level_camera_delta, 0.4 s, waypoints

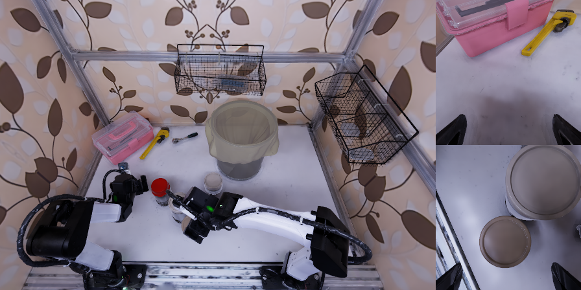R -76 766 283, -40 89 20, 43 -1 90, 93. L -381 844 494, -23 53 82, 97 3 26, 93. Camera 895, 0 77 64, 100 0 0

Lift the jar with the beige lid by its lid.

R486548503501500501500 L500500500
